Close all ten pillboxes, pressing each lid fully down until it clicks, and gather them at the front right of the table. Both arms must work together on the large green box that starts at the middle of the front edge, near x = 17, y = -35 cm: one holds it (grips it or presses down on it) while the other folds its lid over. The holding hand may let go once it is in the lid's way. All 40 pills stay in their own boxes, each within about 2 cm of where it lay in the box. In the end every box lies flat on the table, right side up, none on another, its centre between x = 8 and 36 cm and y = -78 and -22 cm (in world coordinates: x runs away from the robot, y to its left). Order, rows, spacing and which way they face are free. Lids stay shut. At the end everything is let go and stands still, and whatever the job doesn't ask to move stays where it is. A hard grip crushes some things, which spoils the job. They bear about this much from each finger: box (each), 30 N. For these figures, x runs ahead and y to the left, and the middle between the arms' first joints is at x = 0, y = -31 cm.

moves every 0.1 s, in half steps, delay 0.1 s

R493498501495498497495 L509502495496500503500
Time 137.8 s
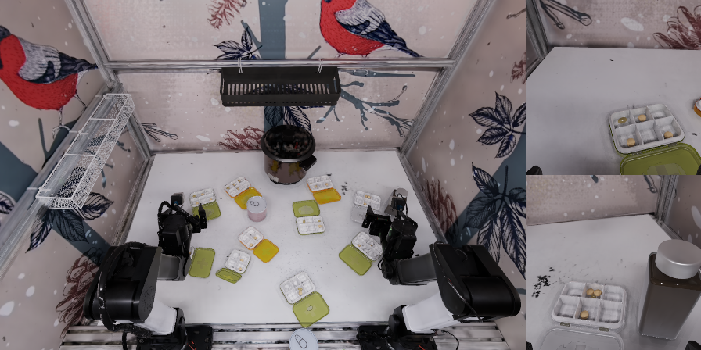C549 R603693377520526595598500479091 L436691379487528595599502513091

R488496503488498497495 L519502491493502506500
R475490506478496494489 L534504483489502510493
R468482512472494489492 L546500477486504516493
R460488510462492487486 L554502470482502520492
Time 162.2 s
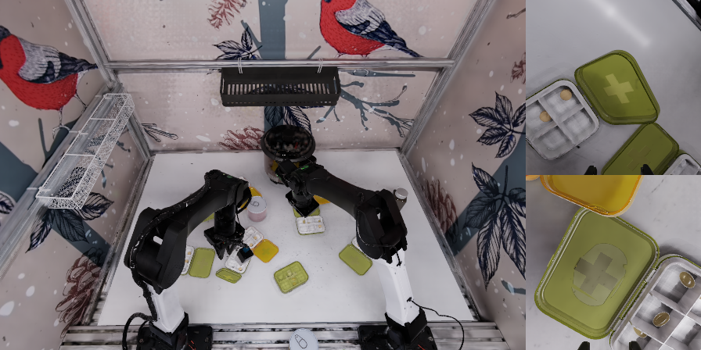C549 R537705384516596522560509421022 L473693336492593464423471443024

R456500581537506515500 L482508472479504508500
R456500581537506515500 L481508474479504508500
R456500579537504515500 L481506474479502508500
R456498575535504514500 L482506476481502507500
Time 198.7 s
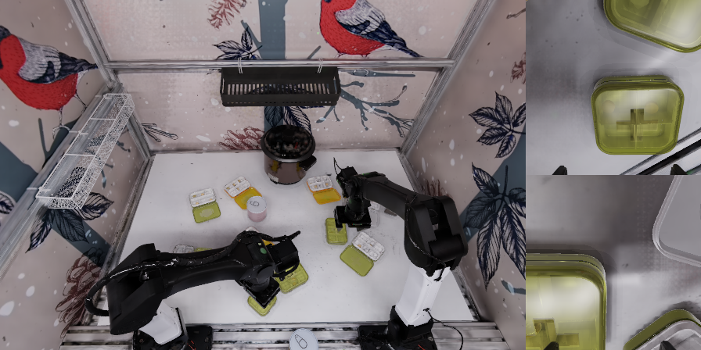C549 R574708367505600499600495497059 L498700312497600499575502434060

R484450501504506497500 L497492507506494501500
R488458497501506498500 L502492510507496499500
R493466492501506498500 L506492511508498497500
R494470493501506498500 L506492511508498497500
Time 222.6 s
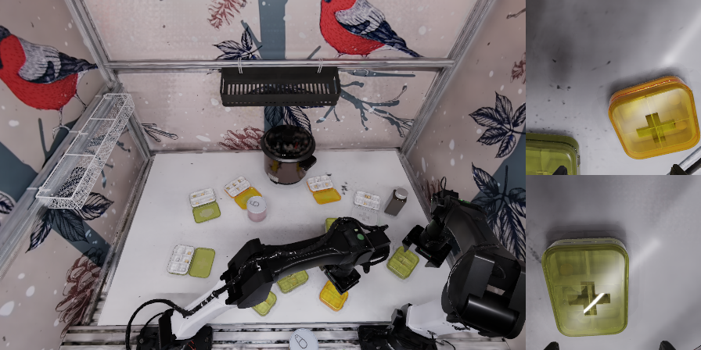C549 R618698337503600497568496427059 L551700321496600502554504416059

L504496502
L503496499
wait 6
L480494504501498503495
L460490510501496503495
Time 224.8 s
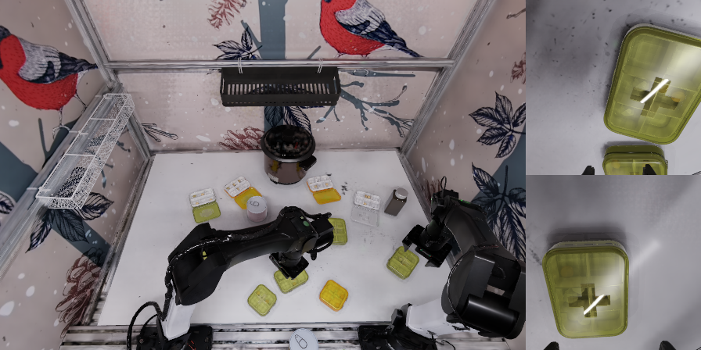C549 R618698337503600498568496427059 L512698329486599504567513426027

L421494518509498500500
L420496516509498500500
L421496514508498502500
L419498513508498502500
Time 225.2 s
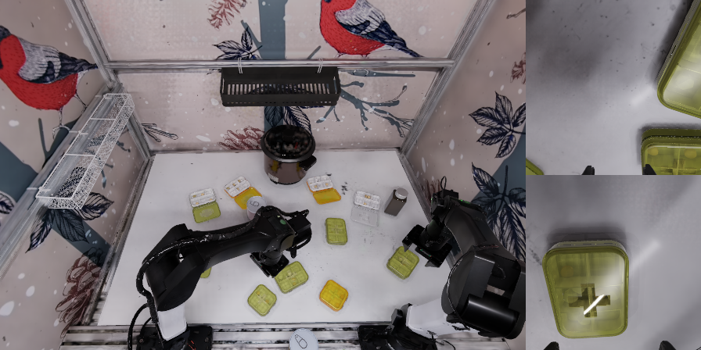C549 R618698337503600498568496427059 L498699330483598506570516430027

L420500511508500502500
L419502508508500502500
L418502506508500502500
L418504506508500502500
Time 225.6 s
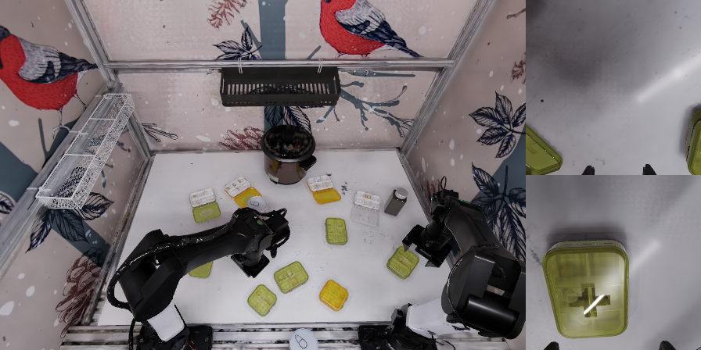C549 R618698337503600498568496427059 L485700331482598507572518433027

L420506502508500502500
L422506501507502503500
L429506500507502503500
L438504500505502503500
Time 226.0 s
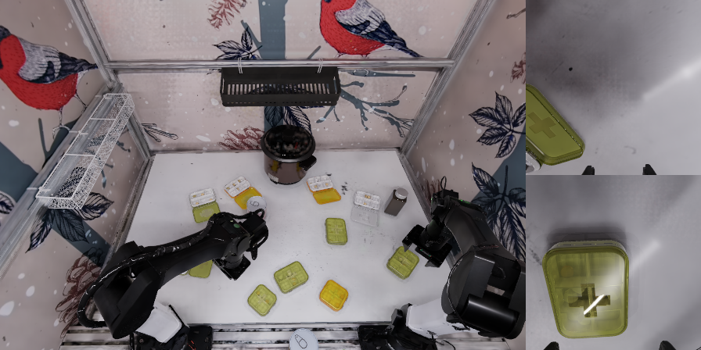C549 R618698337503600498568496427059 L471702330480598508574521436027

L447504500505504503500
L463502503504504502500
L469502501504504502500
L473502501504504502500
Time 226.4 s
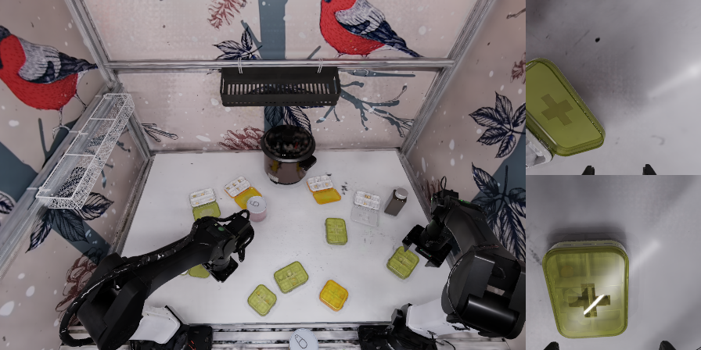C549 R618698337503600498568496427059 L465703329479597509575522437027

L472502498504504502500
L476500500
L478500501
L478500501
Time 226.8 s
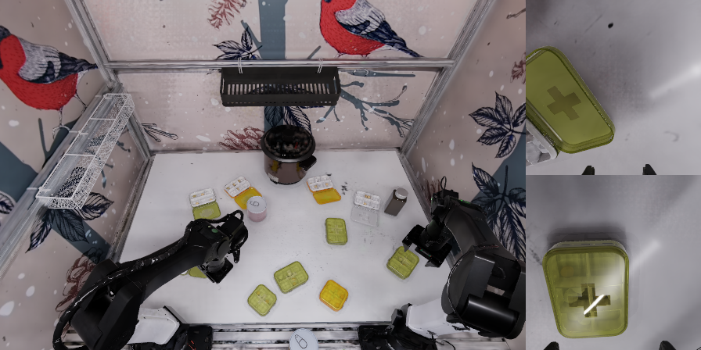C549 R618698337503600498568496427059 L461703329479597510575522438027

L478500499504504502500
L483500499
L488500501
L492498503
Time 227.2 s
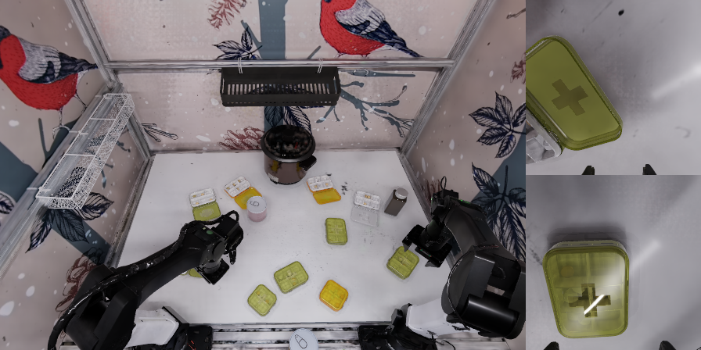C549 R618698337503600498568496427059 L459704328479597511575523438027

L495498502
L495498502
L495498502
L496498500
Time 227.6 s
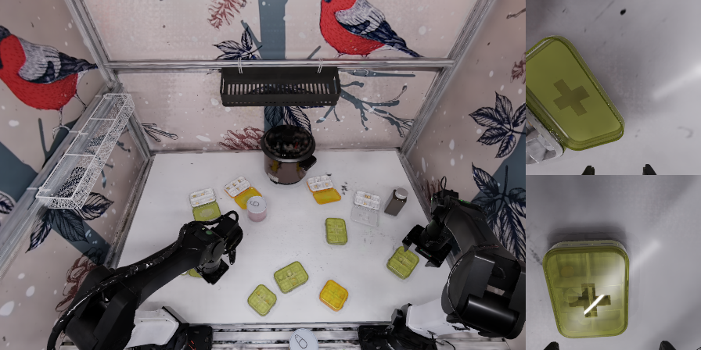C549 R618698337503600498568496427059 L459704328479597511574523437027

hold
hold
hold
hold
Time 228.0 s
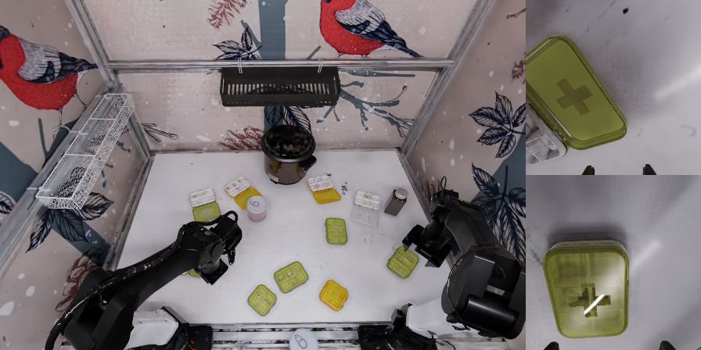C549 R618698337503600498568496427059 L458703329479597512574524437027

L497518501
L496532500
L495542502
L499538506
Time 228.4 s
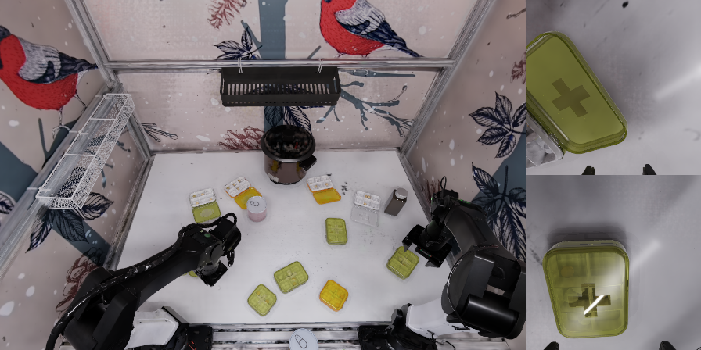C549 R618698337503600498568496427059 L457707328478597511574524437027

L503528508
L505524509
L503522508
L502524505
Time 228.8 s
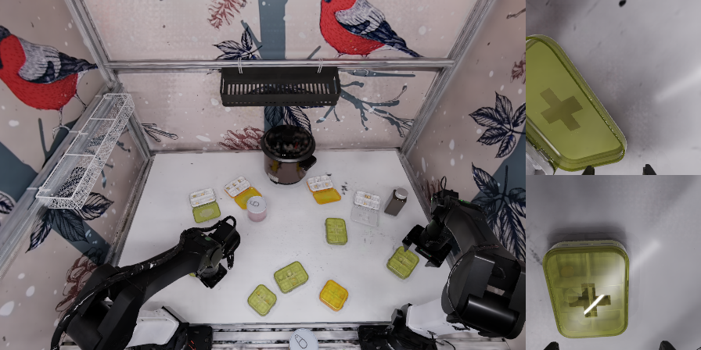C549 R618698337503600498568496427059 L457711328479597512574524437027

L501524503
L501522503
L501520503
L501514503
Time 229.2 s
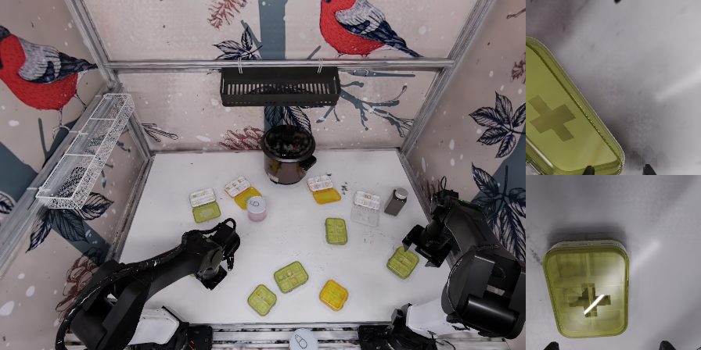C549 R618698337503600498568496427059 L456713328479597512574524437027

L501510503
L502506501
L500506500
L501506498
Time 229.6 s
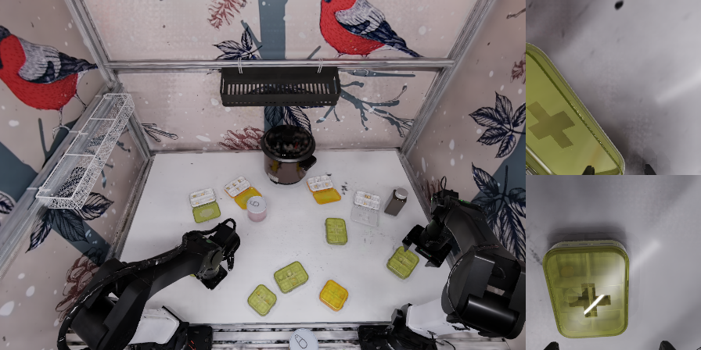C549 R618698337503600498568496427059 L457714329479597513574524437027

L501506498
L501506498
hold
hold
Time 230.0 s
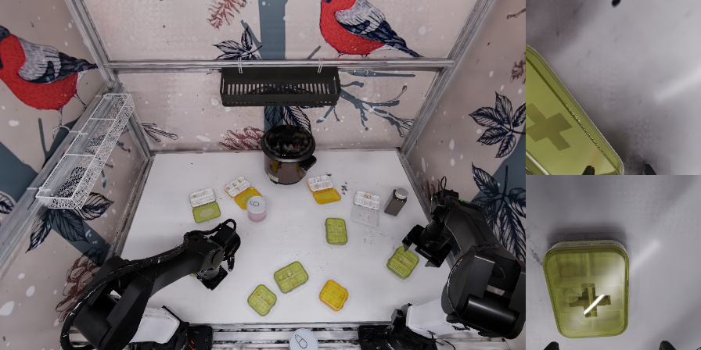C549 R618698337503600498568496427059 L457715329478597512574524437027

hold
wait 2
L501502498
L500506500
L500506500500498500479
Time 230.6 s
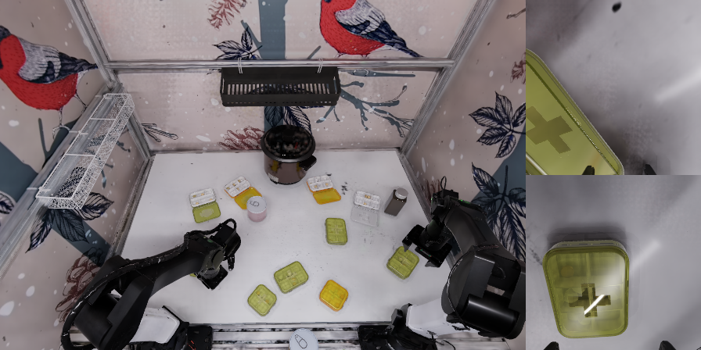C549 R618698337503600498568496427059 L457715329479597512574524437027

L499506497500498500479
L499504497499498502491
hold
hold
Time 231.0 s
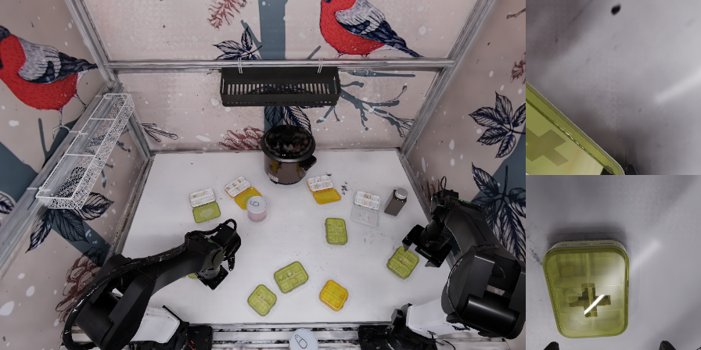C549 R618698337503600498568496427059 L457715329479597512574524437006

hold
L514482493499498493506
L531462490498498486500
L561458498496500476500
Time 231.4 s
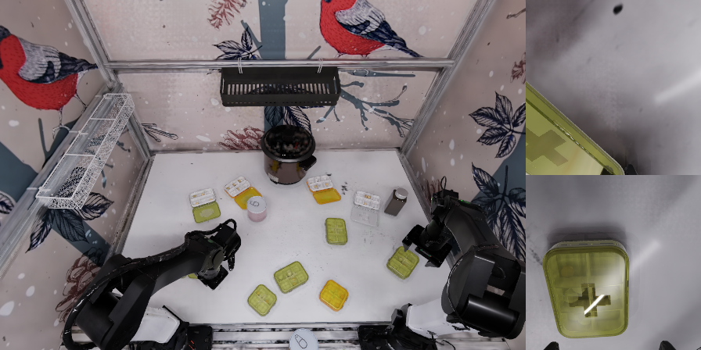C549 R618698337503600498568496427059 L457715328479597511575523437006

L587456512498500466500
L597464519497500463500
L600470518494500462500
L602470519493502459500
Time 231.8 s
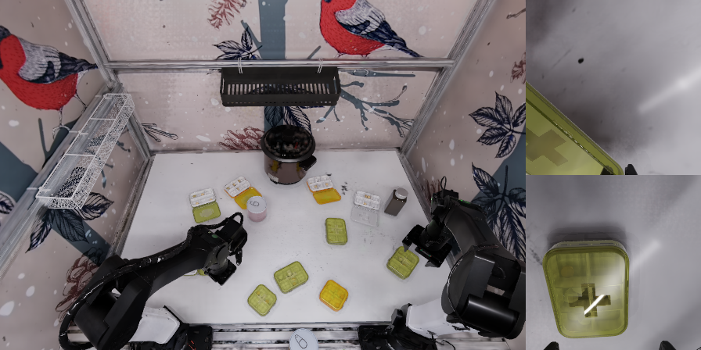C549 R618698337503600498568496427059 L469710330493599510577512437006

L598468522494502460500
L603466526494504455500
L608464528495506454500
L598466526496506456500
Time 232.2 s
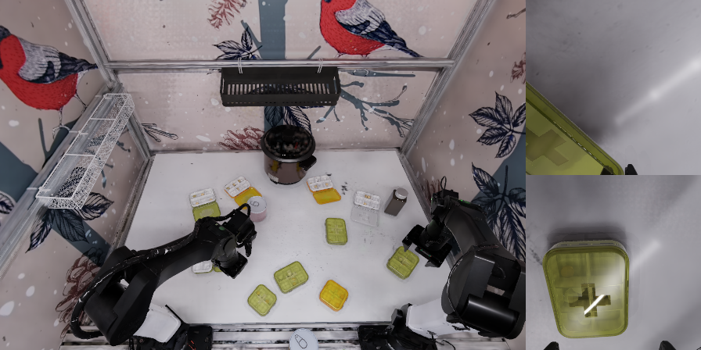C549 R618698337503600498568496427059 L480708333509599506577497437006

L602462528496508452500
L605458529495508449500
L593460528497508454500
L598456531497510450500
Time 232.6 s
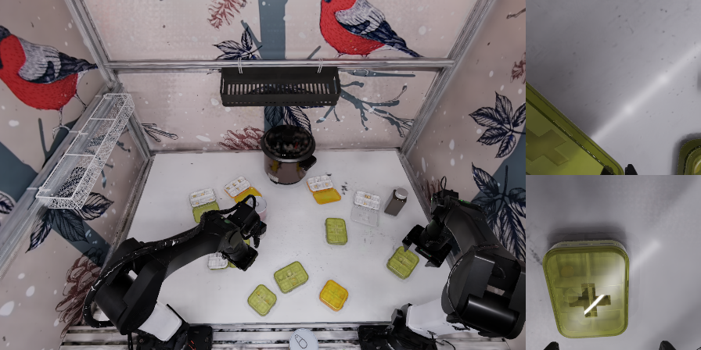C549 R618698337503600498568496427059 L492705337526597502574481436006

L605454531496512447500
L588458528497510454500
L590454529497512450500
L593450528496514447500
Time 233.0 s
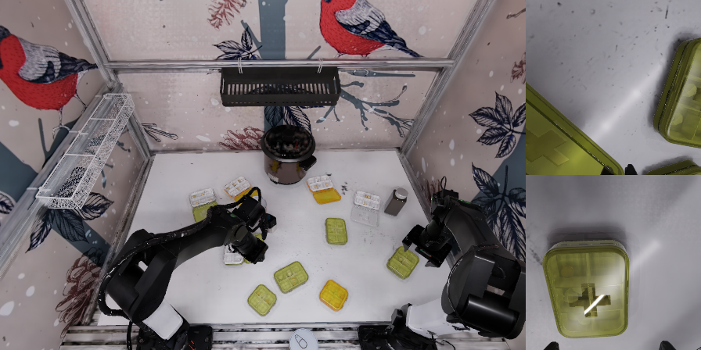C549 R618698337503600498568496427059 L502703339542591497568467435006

L603446530495518440500
L607444530492520437500
L606442523493522435500
L602440519491526434500
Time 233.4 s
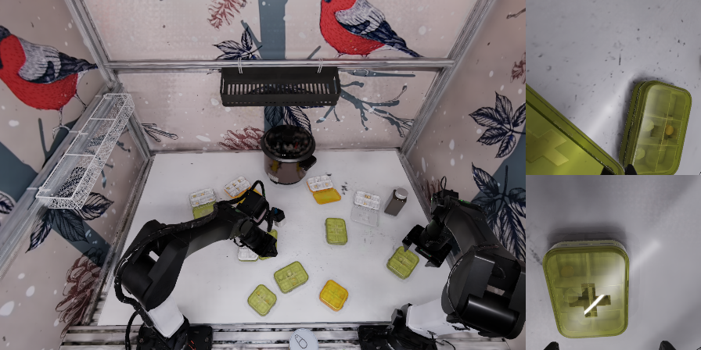C549 R618698337503600498568496427059 L514701342560579488556449435006

L596440512491528434500
L593438508491530434500
L584442500492530437500
L580444495491532438500
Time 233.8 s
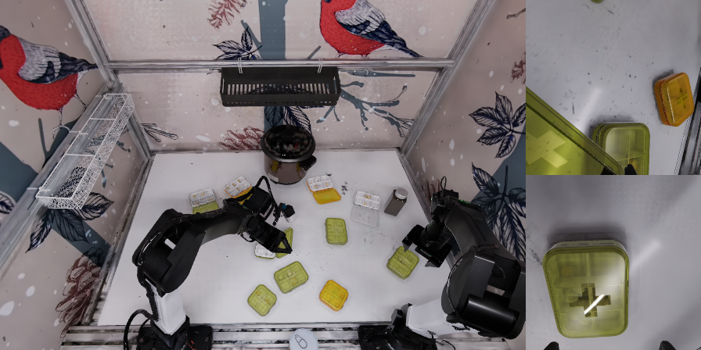C549 R618698337503600498568496427059 L525699343574562476536432436006

L573446486490534442500
L571448480489536444500
L566452467488538446500
L565456455487540448500
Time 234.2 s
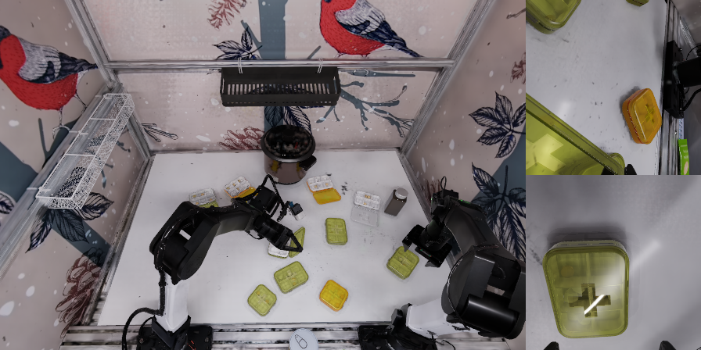C549 R618698337503600498568496427059 L534698342581545463516422440005

L561460445487542452500
L554462441487540456500
L542464449489534462500
L530468454490528469500
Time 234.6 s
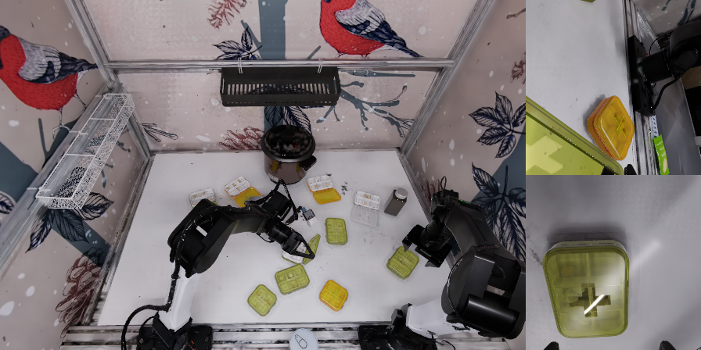C549 R618698337503600498568496427059 L542697335580530447495417445005

L525472461493524472500
L523474464493522477500
L521476465494520480500
L516478470493518481500
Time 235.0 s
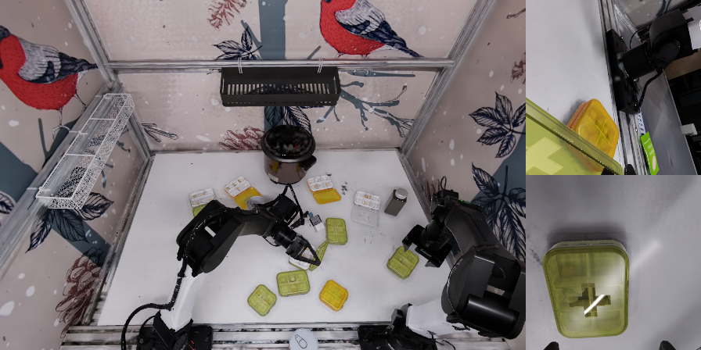C549 R618698337503600498568496427059 L545697330577524440486416448005

L511482481495514482500
L509488491496512485500
L507492499495508487500
L506494501497508488500
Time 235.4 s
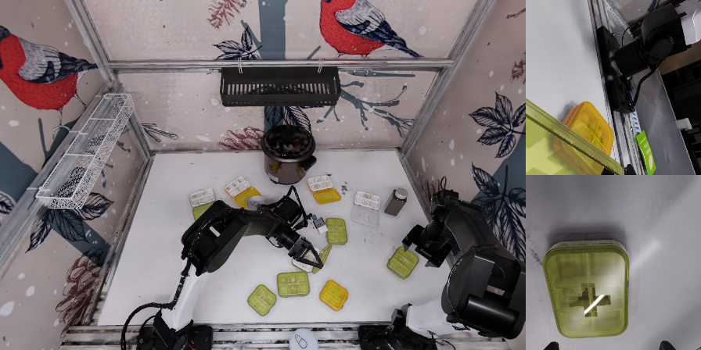C549 R618698337503600498568496427059 L546697330575521437482416449005

L504494497496506489500
L504492497498506490500
L502492496497504492500
L504490497497504492500
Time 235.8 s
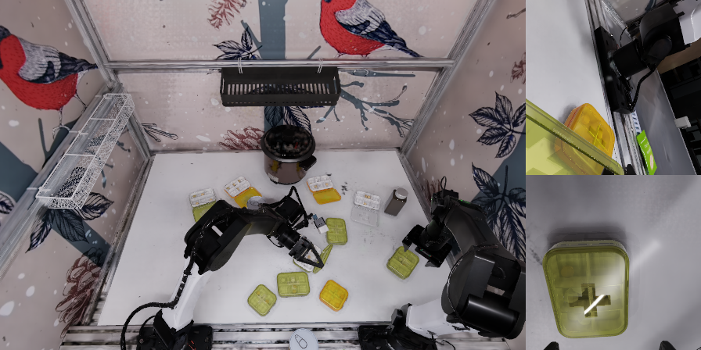C549 R618698337503600498568496427059 L546697330575520437480416449005

L504490497497504492500
L504492497497504492500
L502492496498502495500
L501492498
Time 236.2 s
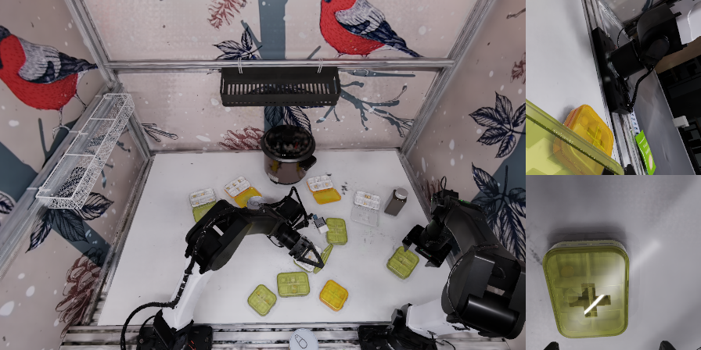C549 R618698337503600498568496427059 L547697329574518436478416451005

L501492498
L501494498
L501494498
L501496498
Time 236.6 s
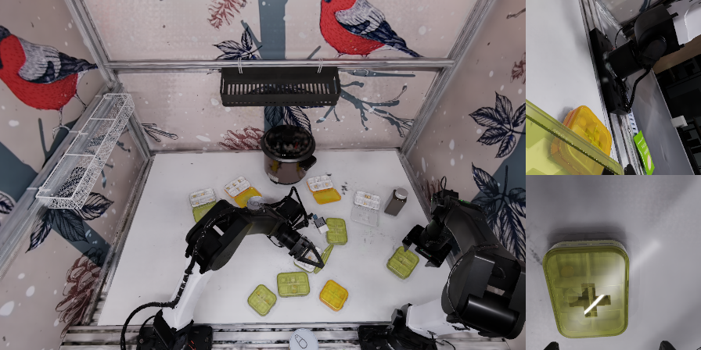C549 R618698337503600498568496427059 L547697329574517436477416451005

hold
hold
L499496497
L499496497
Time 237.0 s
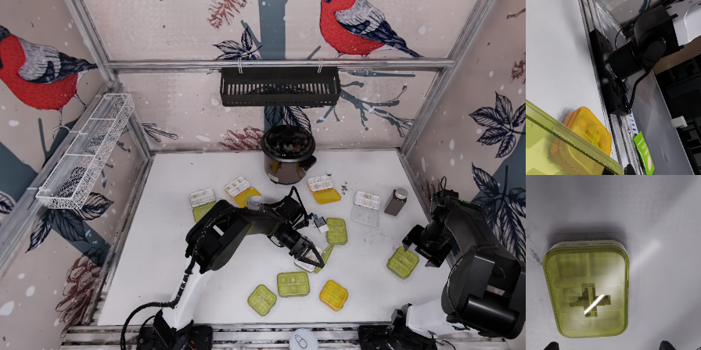C549 R618698337503600498568496427059 L547697330575517436477416451005

L499496497
L499496497
L498496499
L498496499
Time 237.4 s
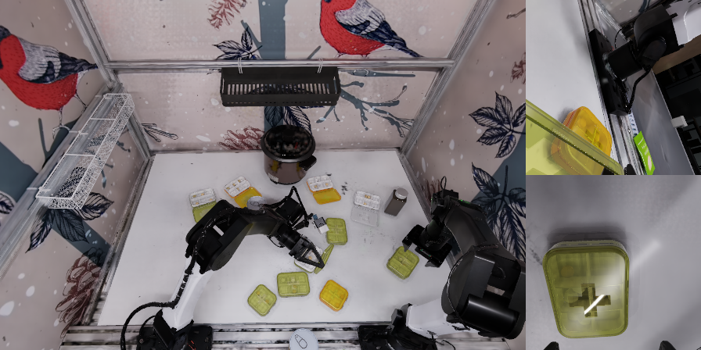C549 R618698337503600498568496427059 L547697329575517436477416451005

hold
L498496499500500500527
L498496499500500500527
L500496500501500498516
L501494503
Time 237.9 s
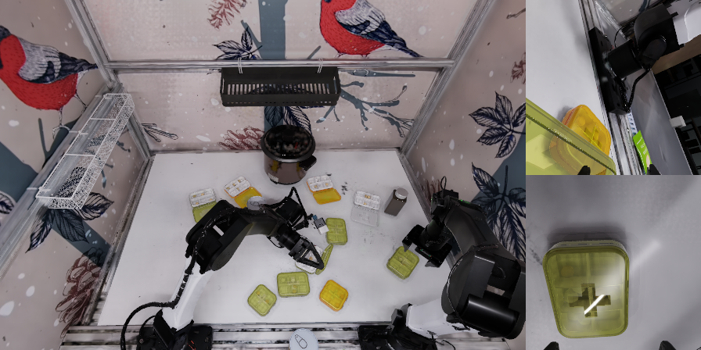C549 R618698337503600498568496427059 L547697329574517435478415452032

L501494503
L503494504
L501498503505486504528
L499502502506472511528
L500504504509458519515
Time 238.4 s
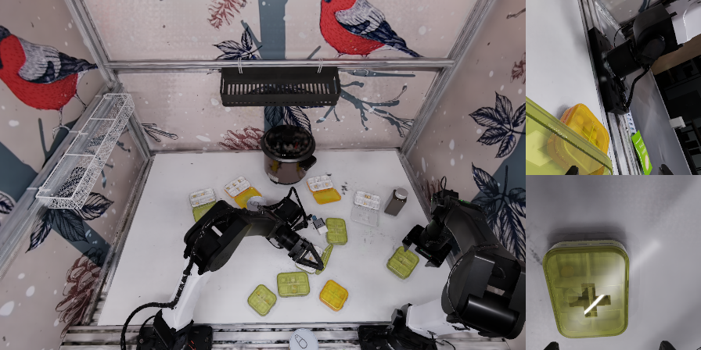C549 R618698337503600498568496427059 L544697326576518437482414453059

L516500523515450520500
L527500537519460526500
L531504543517470534500
L527510541515478543500
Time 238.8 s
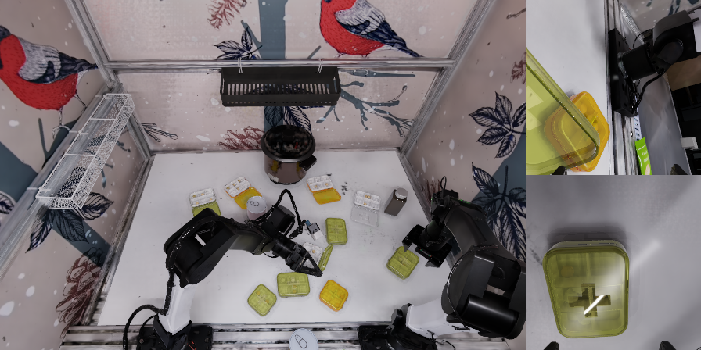C549 R618698337503600498568496427059 L545696326582530451500415447060

L517518534514482551500
L506526525514484555500
L499530522513486557500
L494532522513486557500
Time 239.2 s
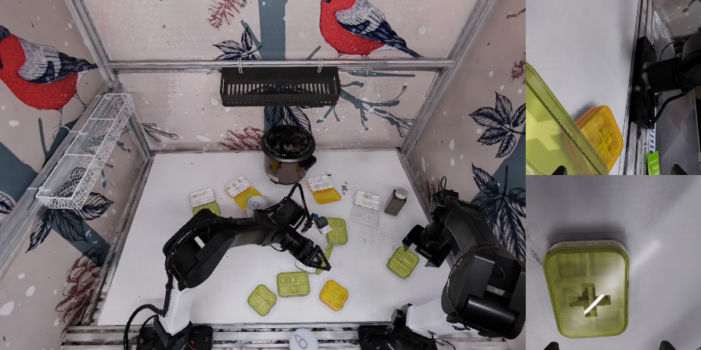C549 R618698337503600498568496427059 L548696329576549457520420444060

L491534524515486558500
L491538524514486560500
L493546525513484561500
L493556525512484563500
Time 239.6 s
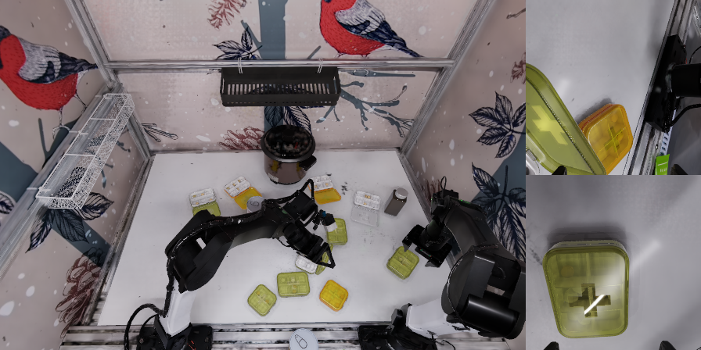C549 R618698337503600498568496427059 L550693331566567465538430440060

L489566524512480565500
L486568525511478567500
L485564526512476565500
L481560526514474564500
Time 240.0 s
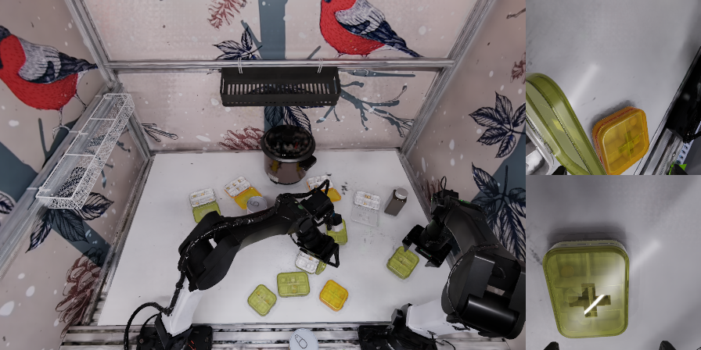C549 R618698337503600498568496427059 L552695333550582472557445439060

L476560524514474564500
L466558526512474559500
L461556532510474553500
L436552547505476542500
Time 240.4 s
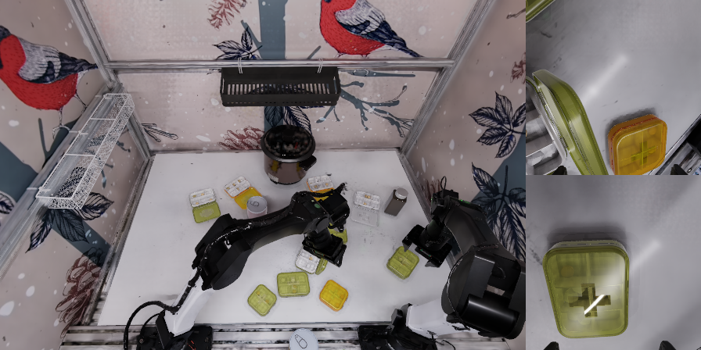C549 R618698337503600498568496427059 L551698334534592481572462442060

L420544562503478532500
L431538554502484525500
L419538559510488531500
L417532554517494534500
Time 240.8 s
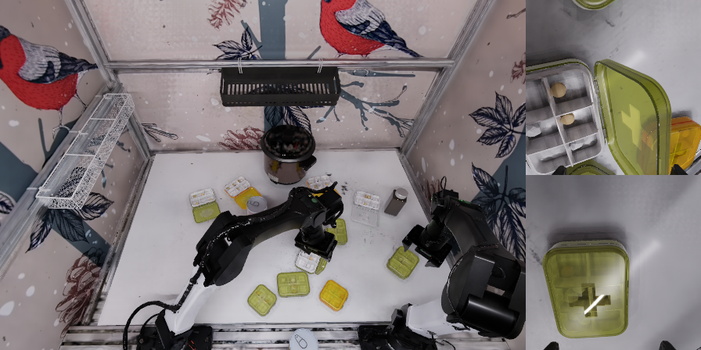C549 R618698337503600498568496427059 L543700341526595483580469449060

L414536552524498542500
L415538551528500548500
L426542549530500549500
L435548549530498549500
